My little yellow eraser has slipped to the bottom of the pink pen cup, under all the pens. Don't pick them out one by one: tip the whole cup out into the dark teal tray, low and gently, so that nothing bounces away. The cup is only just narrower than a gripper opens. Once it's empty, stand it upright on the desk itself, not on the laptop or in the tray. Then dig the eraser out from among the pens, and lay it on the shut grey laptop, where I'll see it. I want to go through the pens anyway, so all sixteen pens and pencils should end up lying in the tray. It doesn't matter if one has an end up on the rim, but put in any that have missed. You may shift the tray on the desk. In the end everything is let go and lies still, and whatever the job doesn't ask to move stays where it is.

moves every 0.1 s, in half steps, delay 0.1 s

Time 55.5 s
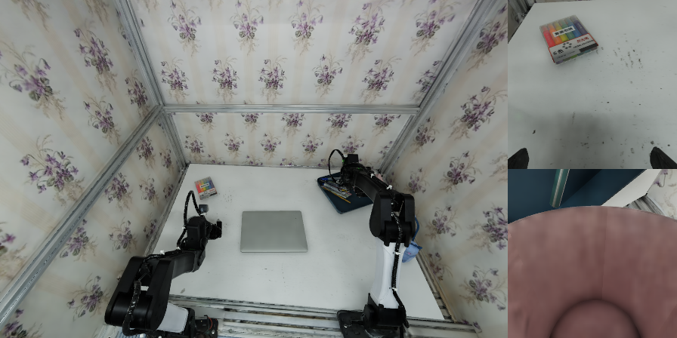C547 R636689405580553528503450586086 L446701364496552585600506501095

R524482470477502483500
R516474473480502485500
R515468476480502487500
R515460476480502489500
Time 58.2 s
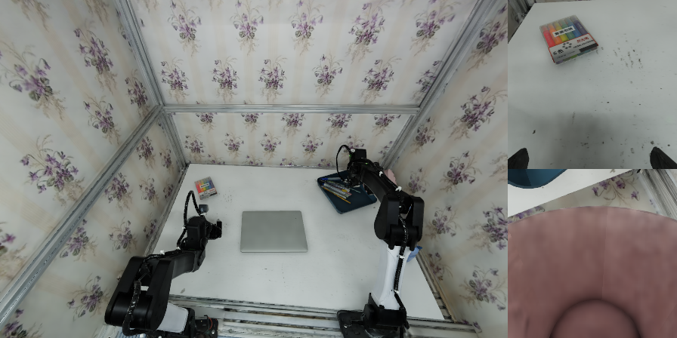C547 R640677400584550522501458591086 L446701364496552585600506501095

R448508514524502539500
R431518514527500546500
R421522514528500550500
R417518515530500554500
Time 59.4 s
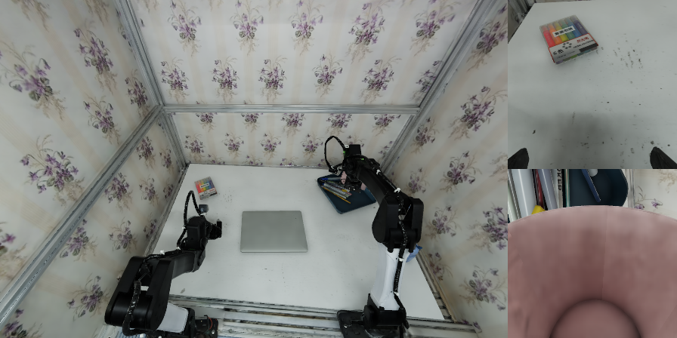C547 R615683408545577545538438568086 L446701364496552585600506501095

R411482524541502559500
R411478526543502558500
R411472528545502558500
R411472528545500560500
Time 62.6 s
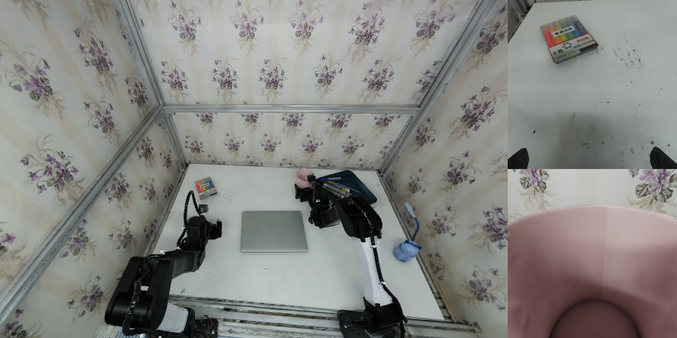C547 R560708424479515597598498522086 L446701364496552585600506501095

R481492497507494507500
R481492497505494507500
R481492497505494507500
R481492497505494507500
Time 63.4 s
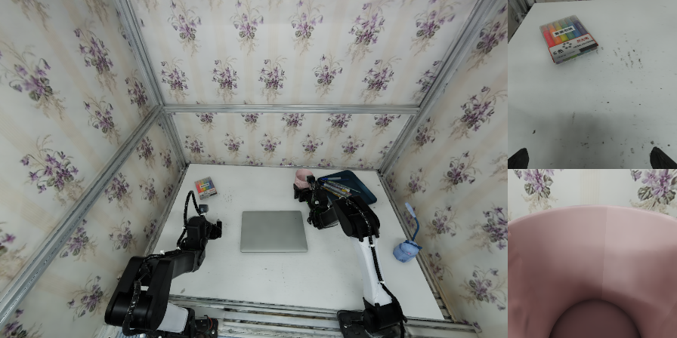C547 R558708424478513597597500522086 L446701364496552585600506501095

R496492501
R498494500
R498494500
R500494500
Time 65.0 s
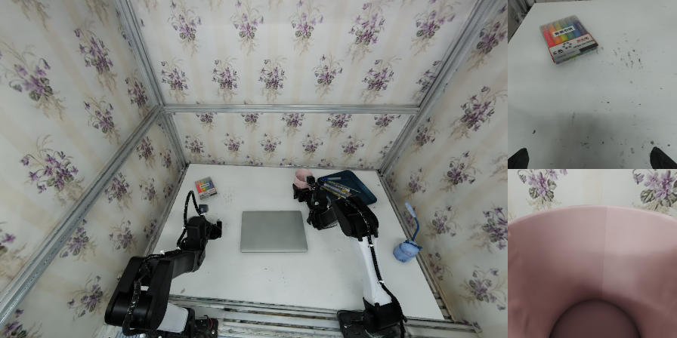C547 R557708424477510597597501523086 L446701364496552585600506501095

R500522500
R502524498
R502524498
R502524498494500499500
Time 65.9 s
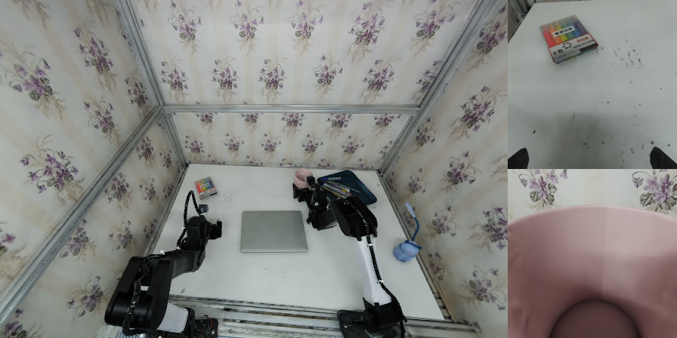C547 R557708424477508597597501523086 L446701364496552585600506501095

R501524496491500497500
R500500500500500500500
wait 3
R500500500500500500514
R500500500500500500509
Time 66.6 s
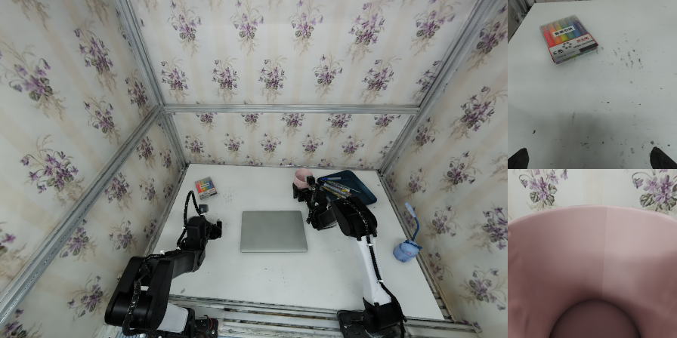C547 R557708424477508597597501523087 L446701364496552585600506501095

R500500500500500500507
R500490500
R500482502
R500482502
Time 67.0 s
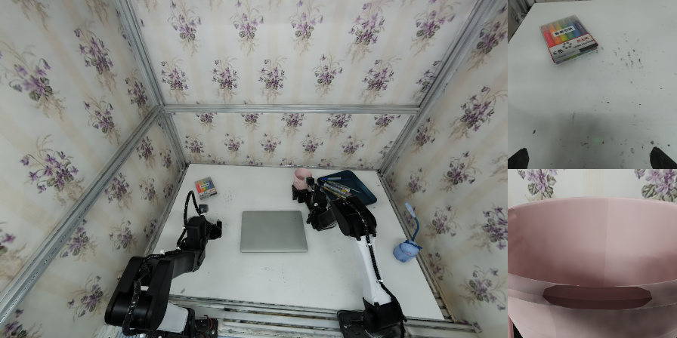C547 R557710424477510597597501523093 L446701364496552585600506501095

R505482481500500500500
R510482462496500499500
R515478441490500498500
R516466435490500498500
R515454439491500497500
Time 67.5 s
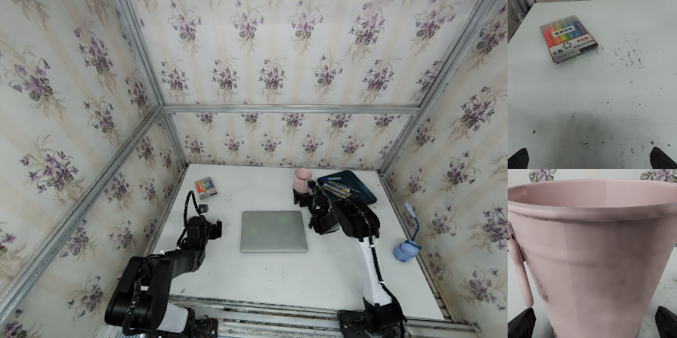C547 R559712416477517596597501523093 L446701364496552585600506501095

R514448447
R512448456498500498500
R509458464
R505468477
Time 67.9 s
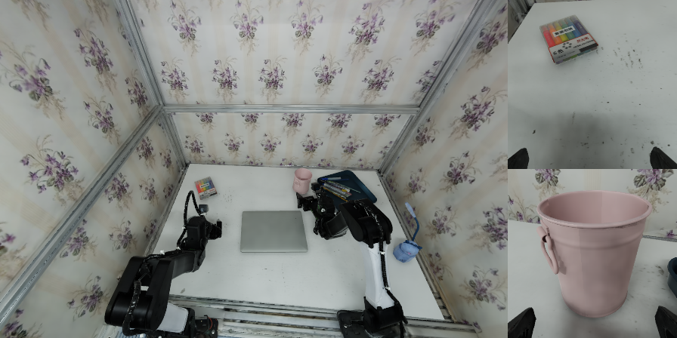C547 R561706408477521595597501523093 L446701364496552585600506501095

R508466471498500498500
R510460458496500499500
R509460464
R503462481
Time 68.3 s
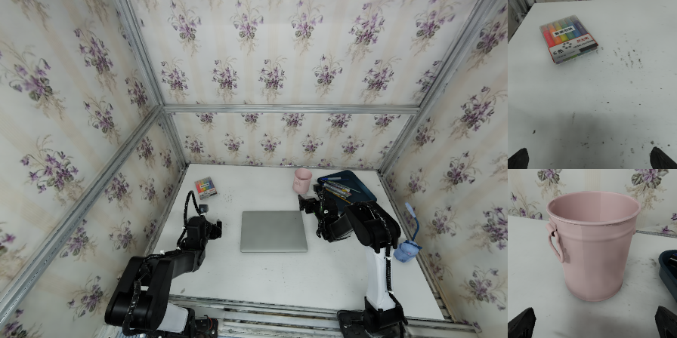C547 R562703402477523595597501523093 L446701364496552585600506501095

R501478496
R501492494
R501492494
R501490496
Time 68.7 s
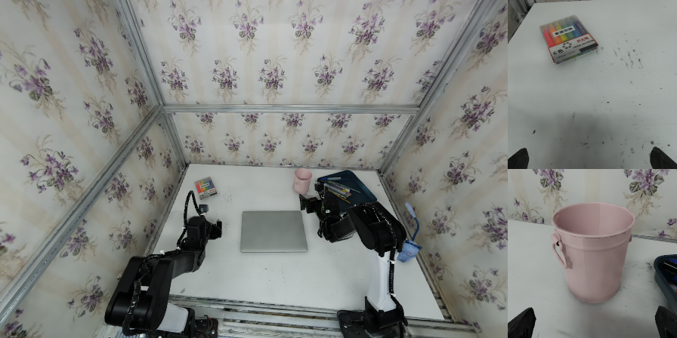C547 R562702402477523595597501523093 L446701364496552585600506501095

R499488496
R500486498
R500488500
R500496500
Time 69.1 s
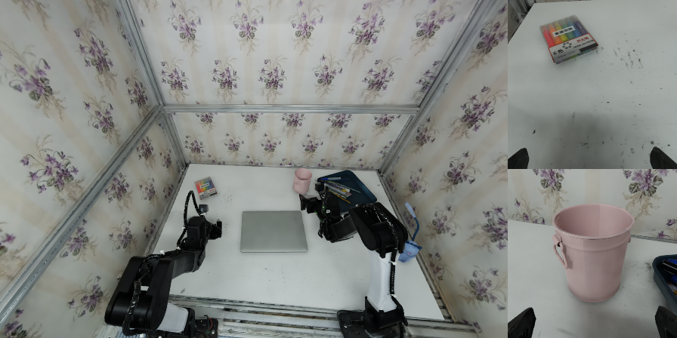C547 R563701402477522595597501523093 L446701364496552585600506501095

hold
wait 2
R510502499492506499494
R522502497484510500494
R539500492474518504487
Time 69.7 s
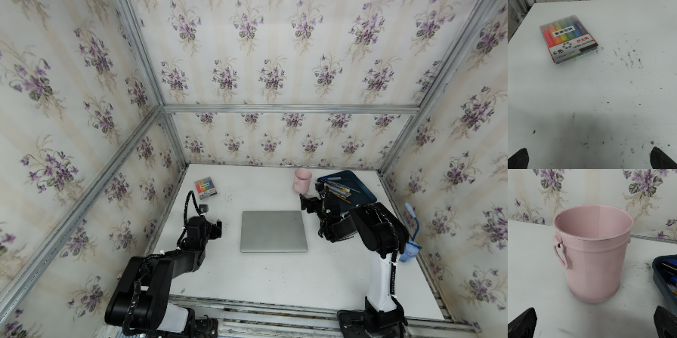C547 R563701401478525594597501523088 L446701364496552585600506501095

R557500491466524505487
R571510489458530504487
R579520488452534505487
R584522491450536505487
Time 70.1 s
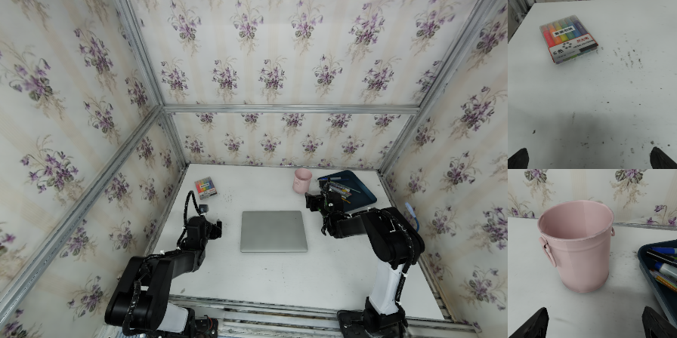C547 R569698399486539591599507513068 L446701364496552585600506501095

R582520492450536505487
R580520492450536504487
R580518492448536504487
R578518494448536504487
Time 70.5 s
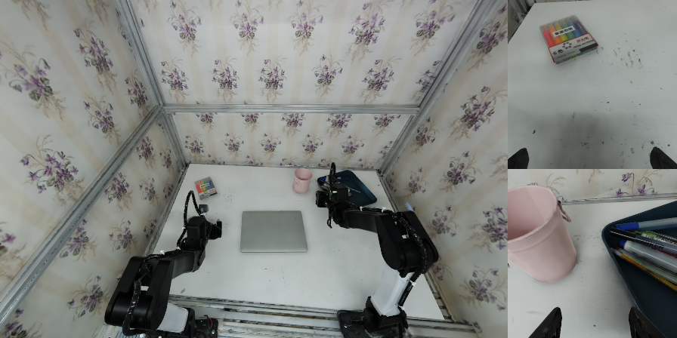C547 R579699399498557582599510495048 L446701364496552585600506501095

R580516496448536504491
R579520500448534504500
R577534502444534504500
R577550501440534503500
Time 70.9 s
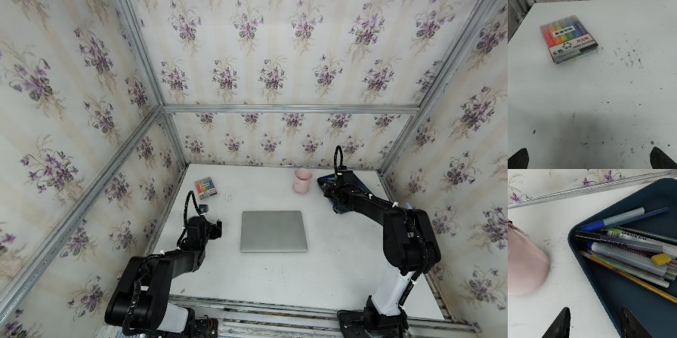C547 R589694404507571570597512478039 L446701364496552585600506501095

R572554493440532503500
R556550483450526502500
R549544478456522501500
R543540479460520500500
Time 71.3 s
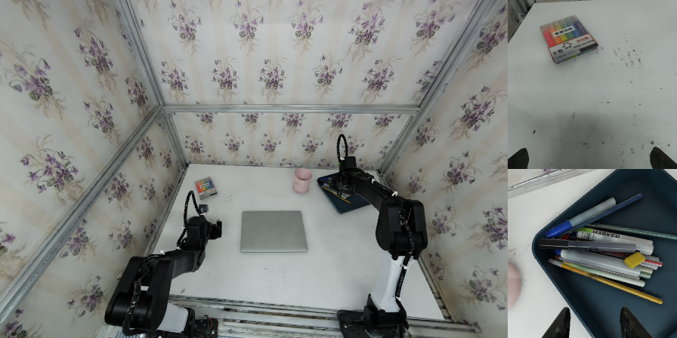C547 R597696406513584554593509464039 L446701364496552585600506501095

R543534489464518501500
R541532490468518501500
R536532486471514498500
R532532485473514498500
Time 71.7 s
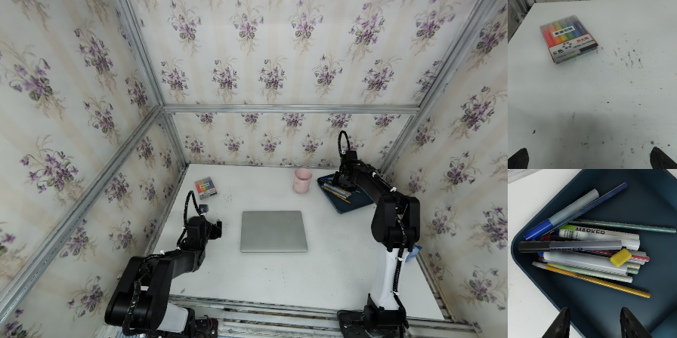C547 R601697407514589543590506458039 L446701364496552585600506501095

R530532487475512498500
R533530491476514500500
R535528493478514499500
R531528489479510497500
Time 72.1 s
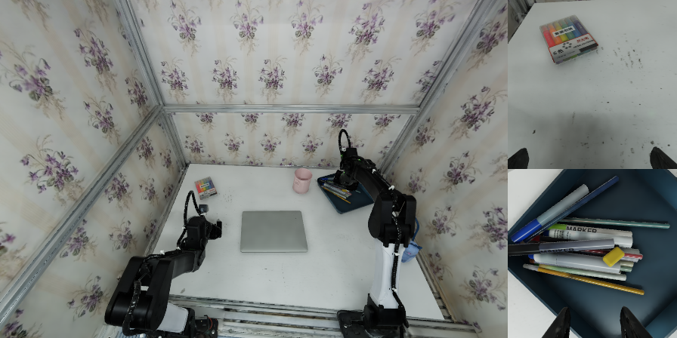C547 R603697408515592537588504454039 L446701364496552585600506501095

R524528484483508496500
R520530483485506496500
R518528487488504498500
R517526491490504498500
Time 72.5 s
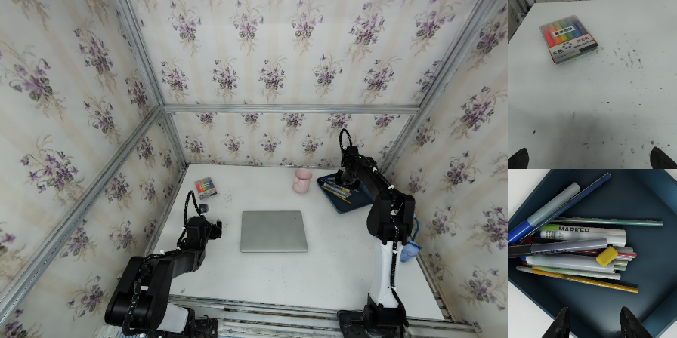C547 R604697406515593534588503452039 L446701364496552585600506501095

R517526493490504498500
R516522496491504497500
R512514496495504497500
R506504497
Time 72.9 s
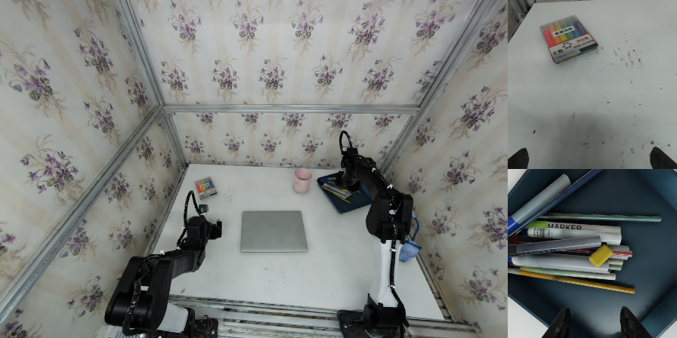C547 R606701405517594529587500451039 L446701364496552585600506501095

hold
hold
hold
hold
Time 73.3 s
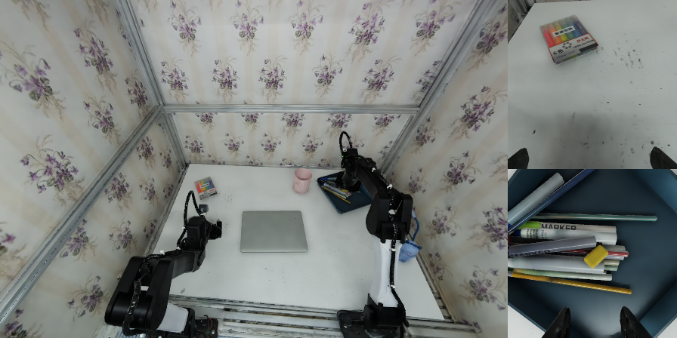C547 R606701405518594529587499450039 L446701364496552585600506501095

R505506509503496506500
R511516519506496511500
R516524528509494517500
R517530530509492521500
R508534529507488519500
R500530528507488517500
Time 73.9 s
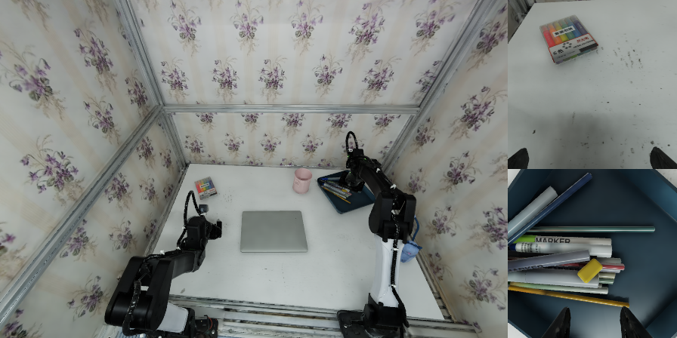C547 R611704408512594532586507449039 L446701364496552585600506501095

R491520524506488513500
R491512524506488511500
R494506525508488511500
R500506526510490511500
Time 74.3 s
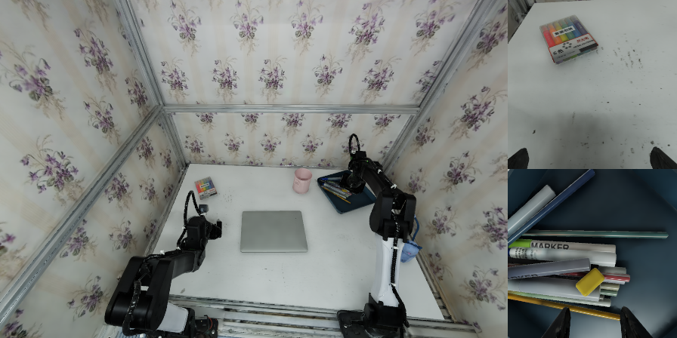C547 R611707410506594533586512451039 L446701364496552585600506501095

R504512524508490511500
R501512522508490511500
R497510519505490509500
R493504517505492507500
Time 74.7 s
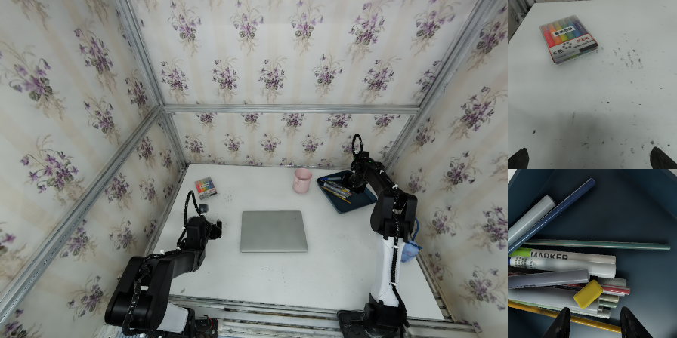C547 R613708411503594534586515452039 L446701364496552585600506501095

R490500516505492505500
R490500514505492503500
R492502511505492503500
R491502509505492503500
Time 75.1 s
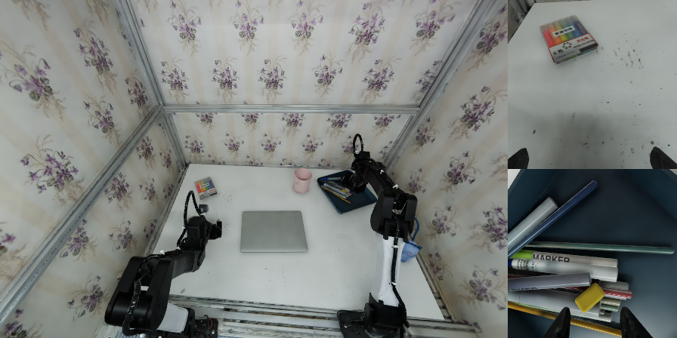C547 R613708412501594535587517453039 L446701364496552585600506501095

R493502509503494504500
R495502507
R499502504
hold
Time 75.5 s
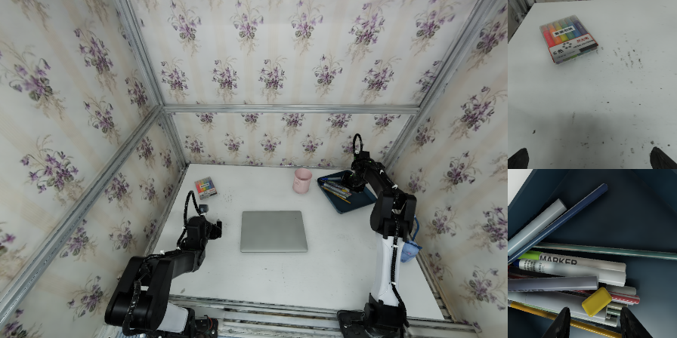C547 R612709413499593537587519455039 L446701364496552585600506501095

hold
hold
hold
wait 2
R501500496
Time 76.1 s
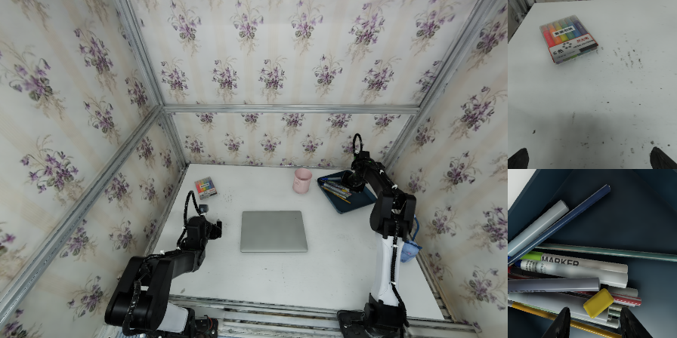C547 R612709413499593537588519455039 L446701364496552585600506501095

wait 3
R500508498500500500495
R500516500500500500495
R498522500
R498526500
R498530500
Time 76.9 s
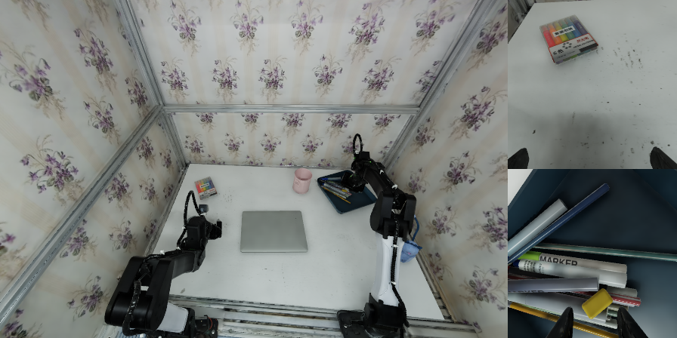C547 R612709413499593537588519455035 L446701364496552585600506501095

R498532500
R498530500
R498526500
R498520502
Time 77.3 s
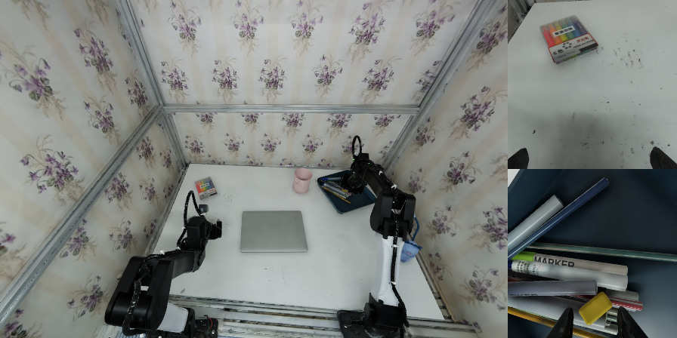C547 R612711413499593537588519455035 L446701364496552585600506501095

R498518500
R498518500
R498518498
R498516498
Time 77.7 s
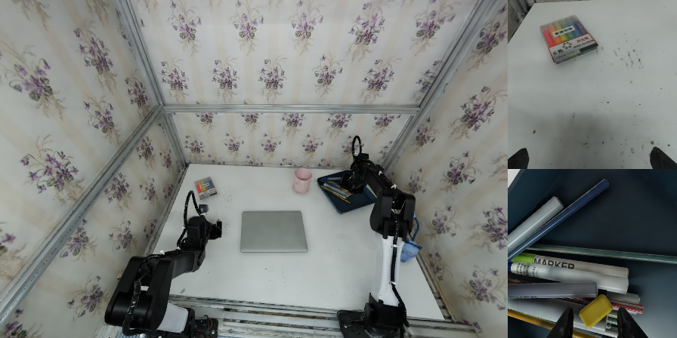C547 R612712414499593537588519456035 L446701364496552585600506501095

R498512498
R498506500
hold
hold
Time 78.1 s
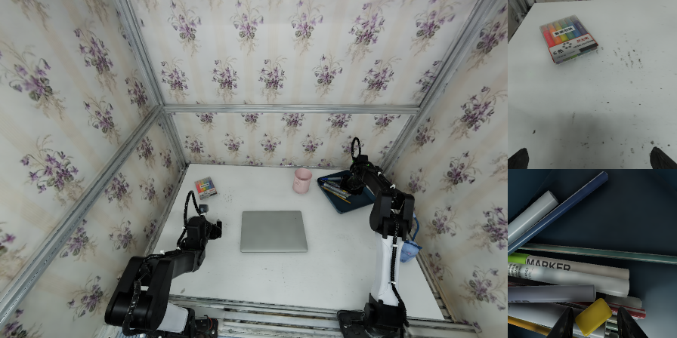C547 R612714413499593537588519455035 L446701364496552585600506501095

hold
hold
R500498500500500500495
R500498500500500500495
R500498500500500500495
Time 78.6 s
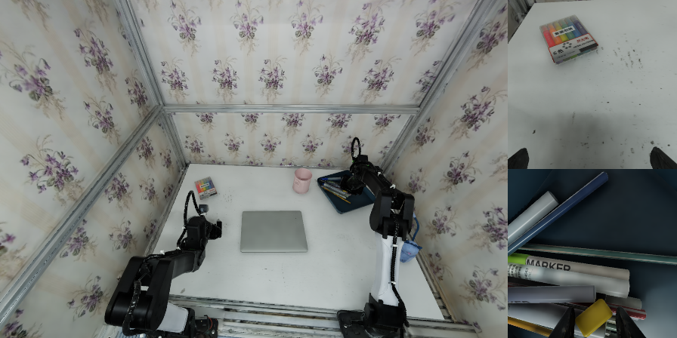C547 R612714413499593537588519455030 L446701364496552585600506501095

R500498500500500500495
R500498500500500500495
R500498500500500500495
R500498500500500500495
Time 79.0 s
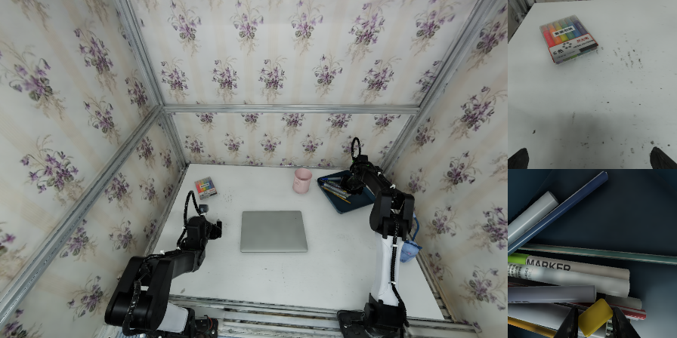C547 R612714413499593537588519455027 L446701364496552585600506501095

R500498500500500500495
R499484496500500500508
R501470494
R500446488
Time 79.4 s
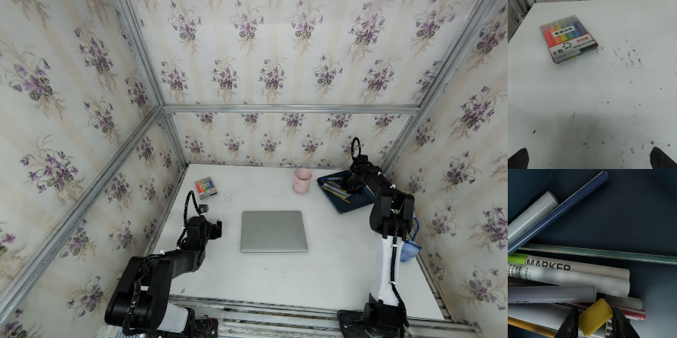C547 R612714413499593537588519455027 L446701364496552585600506501095

R500424484
R500410484
R500400488
R501408496508500499500
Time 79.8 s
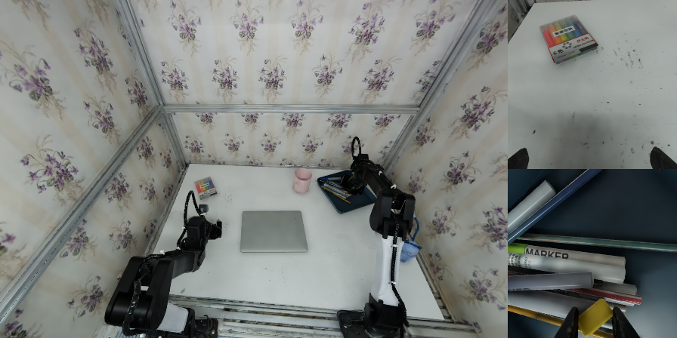C547 R611710411498594533587517455027 L446701364496552585600506501095

R502424498510500499500
R502442500508500499500
R502452500508500499500
R502454500508500497500
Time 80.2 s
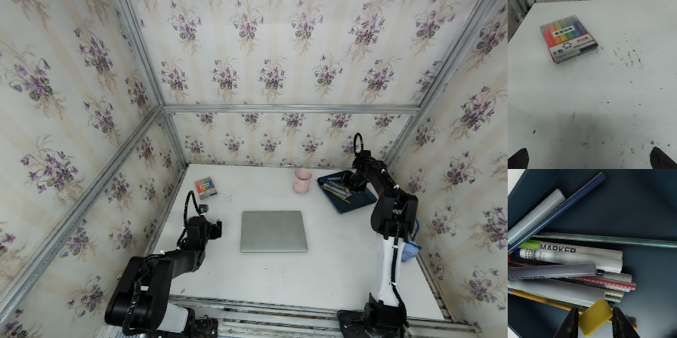C547 R611706410498594533587518455027 L446701364496552585600506501095

R502454502508500497500
R500456502508500499500
R500468502506500499500
R501484504
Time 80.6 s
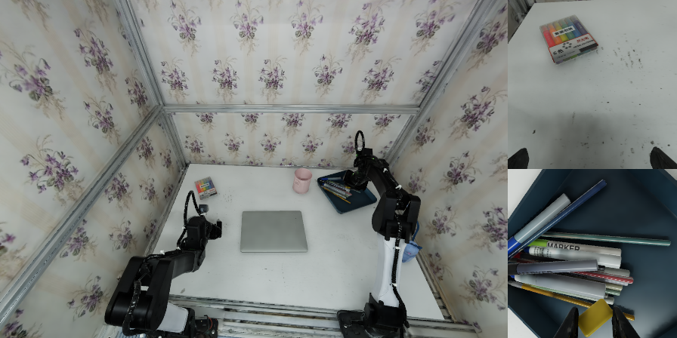C547 R611701410499593536588519455027 L446701364496552585600506501095

R501498504
R500504502
R500506502
R500506500
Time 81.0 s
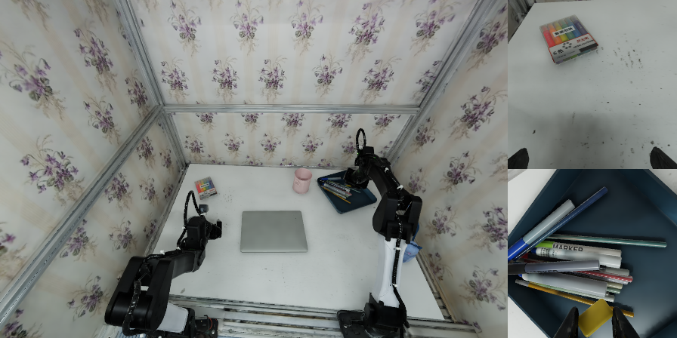C547 R611700411499593537588519455027 L446701364496552585600506501095

R500506500
R500506500
R500506500
R500506500
R500506500
R500506500
R500506500
R500506500
R500506500
R498506500
R500506500
R500504500
R480506487502496498500
R457506472504490497500
R441502456506484497500
R425474461513480494500
R419456472521476493500
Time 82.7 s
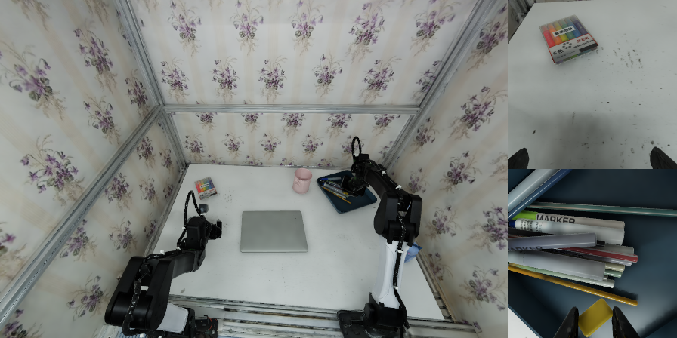C547 R605707402497595532590517459027 L446701364496552585600506501095

R421456473523476492500
R425466469521478493500
R428476464517478493500
R450478479515484494500
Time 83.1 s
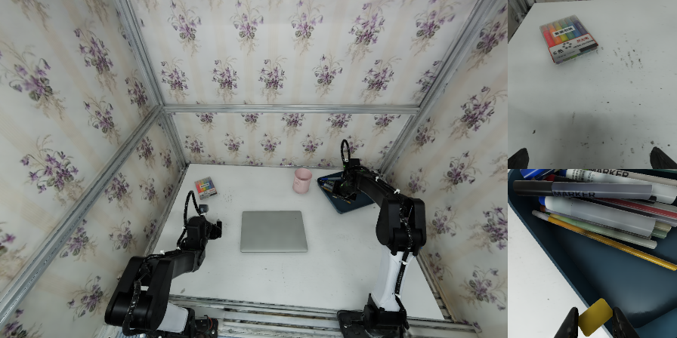C547 R591704395494593537594517471027 L446701364496552585600506501095

R450476479515484494500
R445478474517484493500
R433480460515482494500
R445478472513484494500
